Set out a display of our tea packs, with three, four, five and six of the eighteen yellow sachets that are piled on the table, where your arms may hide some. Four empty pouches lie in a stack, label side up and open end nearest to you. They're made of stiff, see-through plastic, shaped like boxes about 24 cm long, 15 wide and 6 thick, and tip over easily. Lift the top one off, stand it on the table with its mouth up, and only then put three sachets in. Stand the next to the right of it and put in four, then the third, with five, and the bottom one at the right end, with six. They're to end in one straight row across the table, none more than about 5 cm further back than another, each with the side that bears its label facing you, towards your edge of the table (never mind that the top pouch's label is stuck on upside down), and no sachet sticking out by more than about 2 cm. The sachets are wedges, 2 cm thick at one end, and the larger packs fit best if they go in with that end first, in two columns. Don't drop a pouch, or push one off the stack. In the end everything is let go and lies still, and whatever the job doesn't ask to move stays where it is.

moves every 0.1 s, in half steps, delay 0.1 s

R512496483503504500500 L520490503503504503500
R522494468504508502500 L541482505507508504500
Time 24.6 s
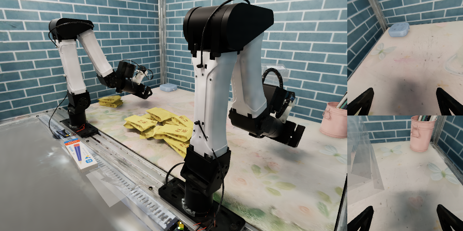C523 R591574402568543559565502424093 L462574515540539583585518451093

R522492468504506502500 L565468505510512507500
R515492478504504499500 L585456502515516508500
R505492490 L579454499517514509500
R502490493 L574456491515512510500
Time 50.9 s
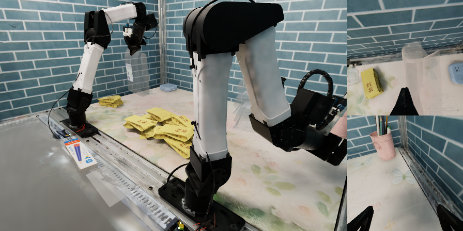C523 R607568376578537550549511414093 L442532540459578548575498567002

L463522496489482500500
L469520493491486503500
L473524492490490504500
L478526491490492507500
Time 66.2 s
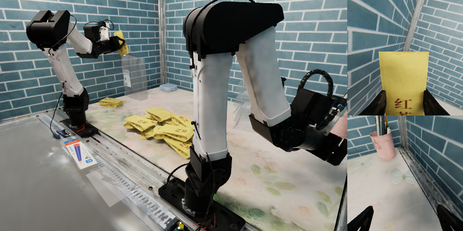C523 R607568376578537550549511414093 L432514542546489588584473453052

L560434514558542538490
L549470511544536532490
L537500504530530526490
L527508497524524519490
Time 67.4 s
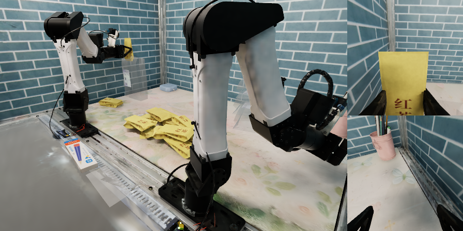C523 R607568376578537550549511414093 L438524551566492574574496433052

L495494494508502500490
L494494497508502500490
L496490496508502500490
L497482494511504500490
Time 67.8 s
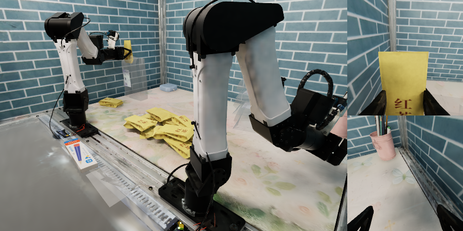C523 R607568376578537550549511414093 L437527551566494575575494434052

L499476493511504500490
L500476492513504502490
L503476492513504502490
L503476492511504500490
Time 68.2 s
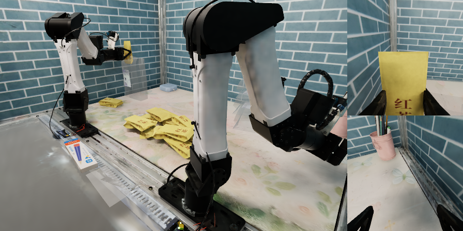C523 R607568376578537550549511414093 L437528551566494575575494434052

L502476493511504500490
L500478494511504500490
L500482494508502500490
L500488497
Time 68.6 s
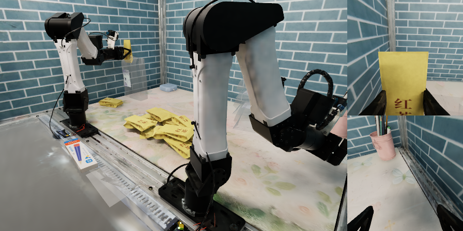C523 R607568376578537550549511414093 L437526550567492574574497433052

L501494499
L501496499
hold
hold
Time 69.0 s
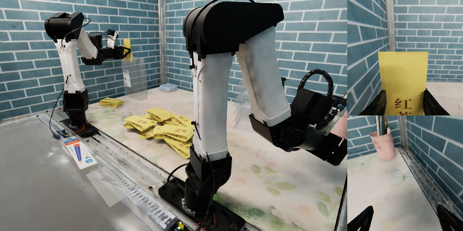C523 R607568376578537550549511414093 L437525550567491573574498432052

L500498500500500500531
L500498500500500500531
L500498500500500500521
hold
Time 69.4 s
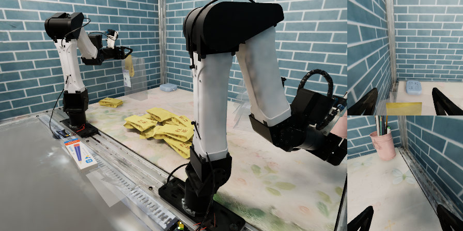C523 R607568376578537550549511414093 L437525550567491573574498432081

hold
hold
L493480493
L485462484
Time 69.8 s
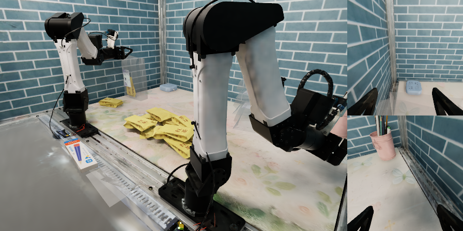C523 R607568376578537550549511414093 L437525550567491573574498432081

L478462471498502513500
L474474464496504525500
L480508461492508538500
L487542457487510548500
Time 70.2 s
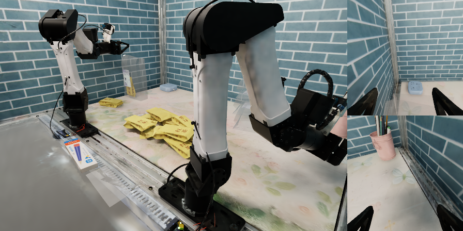C523 R607568376578537550549511414093 L433517545568492573574505433081

L493572457483514552500
L496586455482514553500
L496590455483516555500
L497590453483516555500
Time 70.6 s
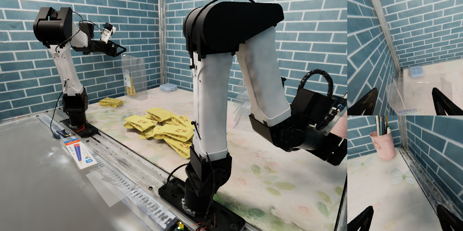C523 R607568376578537550549511414093 L431523539570512570567521429081

L496588455484516556500
L494588453484516556500
L491588456484514556505
L490586457483516555505
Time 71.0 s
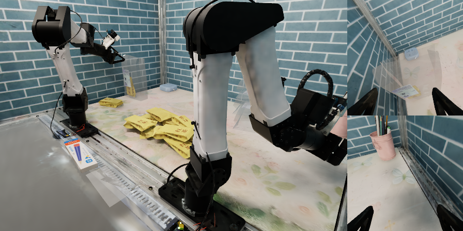C523 R607568376578537550549511414093 L430535532568537563553535423083

L487582457483516555500
L489578456482520553500
L484580454479520553500
L481580454476522553500
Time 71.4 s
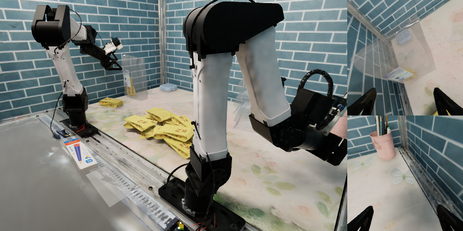C523 R607568376578537550549511414093 L428542528562554557539543418086

L480580453474524552500
L480578453474524552500
L477576453474526552505
L476574454474526552505
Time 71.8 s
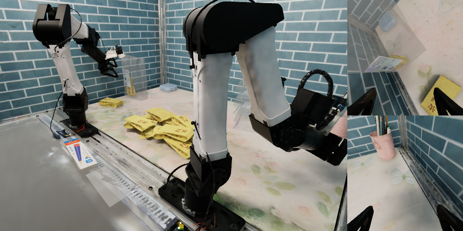C523 R607568376578537550549511414093 L426551523552572547518544412087

L473572457474526552500
L473570457476526550500
L473570460476528550500
L471568461476528550500
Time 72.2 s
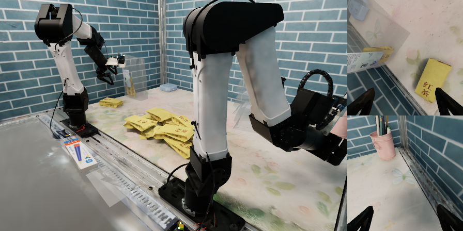C523 R607568376578537550549511414093 L423560518537586535496539408090

L470570465476528550500
L468570467477528549500
L468574469473526547500
L468580467472526546500
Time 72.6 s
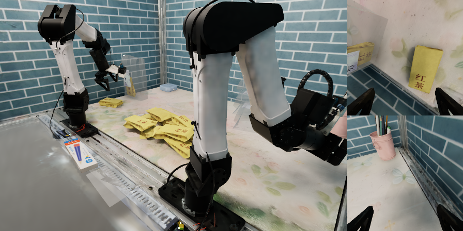C523 R607568376578537550549511414093 L420568516521595525475530408090

L475564468474518533500
L480560470472512523500
L484556471473508518500
L489560471470506515500
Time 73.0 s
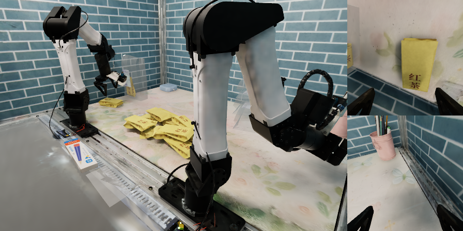C523 R607568376578537550549511414093 L417576515508598517463519409090

L494546473474504511500
L496536476477502508500
L496530479480502505500
L499532482480502505500
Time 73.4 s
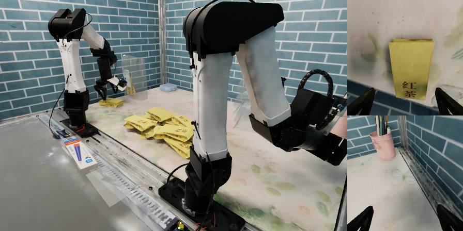C523 R607568376578537550549511414093 L416581514504599509460510409090

L499530482480502505500
L499528484482500504500
L500526483482500504500
L500524483482500504500
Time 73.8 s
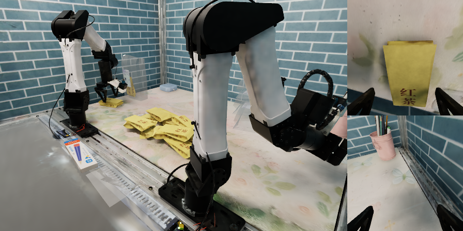C523 R607568376578537550549511414093 L416585514503600505460506409090

L500520483484500504500
L500514483486500502500
L501510480486500502500
L501510480486500502500
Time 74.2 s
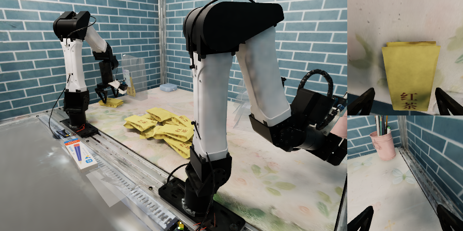C523 R607568376578537550549511414093 L416586514503600503460504408090

L499510479486500502500
L499512479486500502500
L499510479487500501500
L499506482490500501500
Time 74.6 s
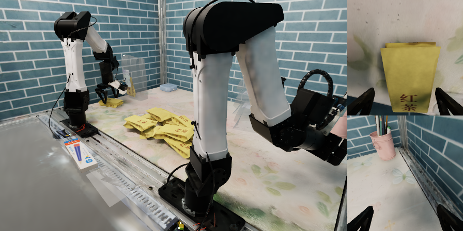C523 R607568376578537550549511414093 L416587513502600501460502408090

L500502489
L500500494
hold
hold
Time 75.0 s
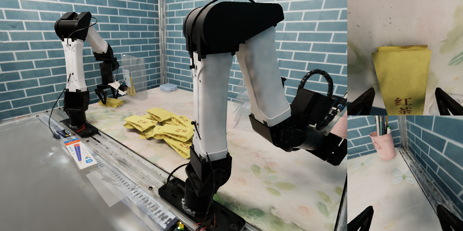C523 R607568376578537550549511414093 L416587512502600497460498409090

hold
L500500500500500500460
L500500500500500500460
L500500500500500500467
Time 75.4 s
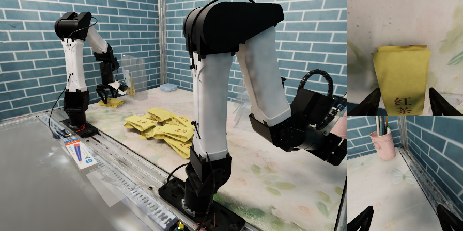C523 R607568376578537550549511414093 L416587511502600497460498409054

L500500500500500500486
L500500500500500500489
L500500500500500500490
L500500500500500500490
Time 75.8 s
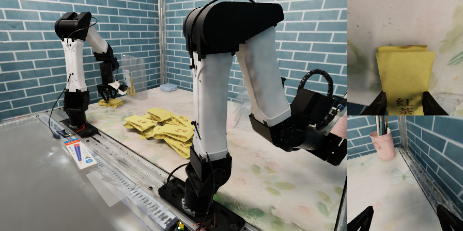C523 R607568376578537550549511414093 L416587511502600497460498409050

L500500500500500500490
L500482500510500499490
L500464500517500498490
L506442503524494488490
L511428506530490480490
L521430508529482470490
L527438508527478461490
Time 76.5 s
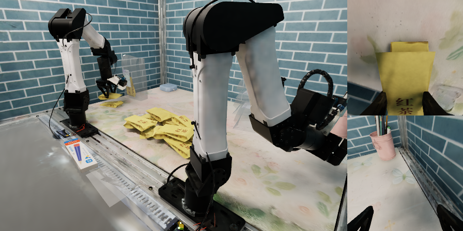C523 R607568376578537550549511414093 L417579513506599509461511409050

L531444512524474455490
L534444515523474451490
L539438521524476447490
L539434524524476444490
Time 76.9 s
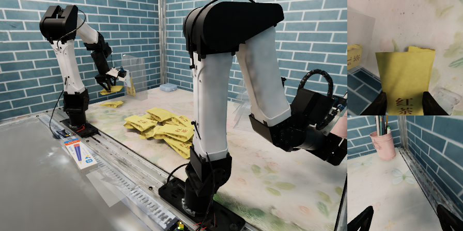C523 R607568376578537550549511414093 L421569514525594523477528407050

L540428522524476444490
L542424524524478444490
L542418524524480441490
L540416525524480441490
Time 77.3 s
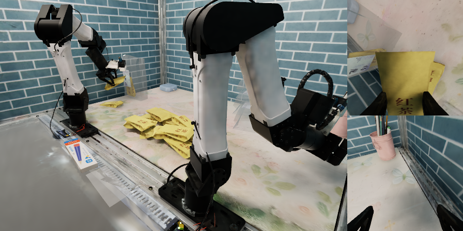C523 R607568376578537550549511414093 L425561516541585533494539408050

L537412525526480440490
L536406526526482440490
L535400528526484440490
L532394531526484440490
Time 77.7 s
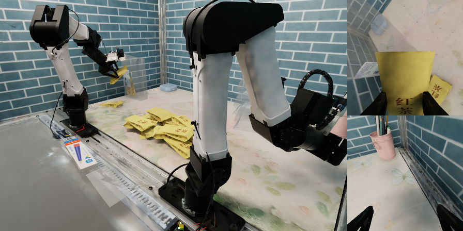C523 R607568376578537550549511414093 L429551518556569546515546412050

L527390529527486439490
L523384530529486440490
L519376532531486440490
L516370532533488442490
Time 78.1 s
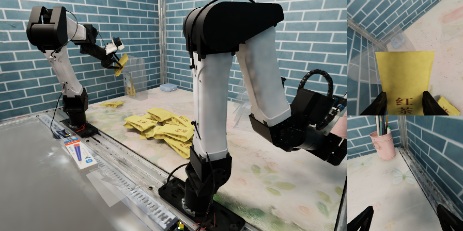C523 R607568376578537550549511414093 L433537523568546558538545419050

L512364527534490440490
L509360524534490440490
L511358520533492442490
L511356517531492440490
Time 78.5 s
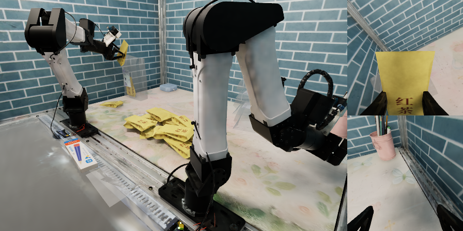C523 R607568376578537550549511414093 L435525527572524565554540426050

L521366522526494440490
L528382526519494438490
L537418545504490444490
L539448559494486447490
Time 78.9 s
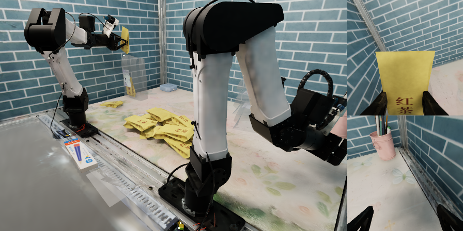C523 R607568376578537550549511414093 L440511531574502568565528429050

L524458549497486462490
L512476541498484472490
L506486533499484479490
L508502531498486486490
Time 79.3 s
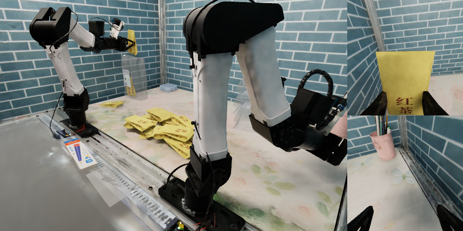C523 R607568376578537550549511414093 L446515539571500571571507430049

L506498521500488489490
L498498507504490493490
L496496496506494495490
L496504490507496496490
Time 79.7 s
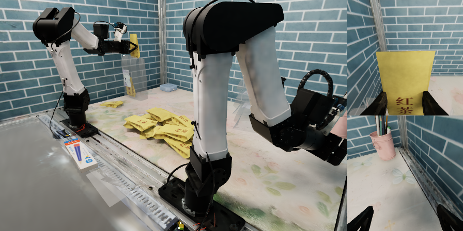C523 R607568376578537550549511414093 L448520542568504573573500432049

L496506487506496497490
L497498489509496497490
L497490491510498496490
L497486491510498496490
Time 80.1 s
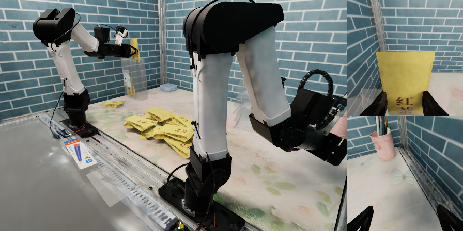C523 R607568376578537550549511414093 L449526541568508573573497432049

L496488493510498496490
L496490493510496496490
L496492493510496496490
L497488494511498497490
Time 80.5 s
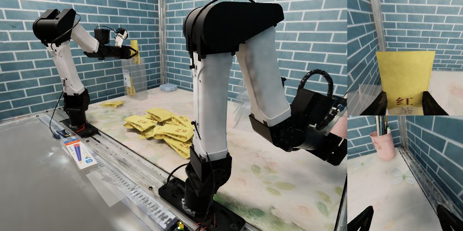C523 R607568376578537550549511414093 L449528540568510572573495432049

L496478496513498496490
L496476496514498498490
L496478496514496498490
L494476497514496498490
L494478497513496496490
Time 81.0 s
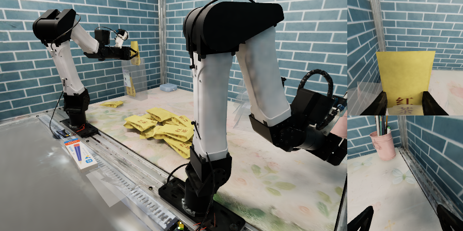C523 R607568376578537550549511414093 L449529540568509573573495432049

L497478497513498496490
L497476497511498497490
L499478499509498497490
L499480499507500499490
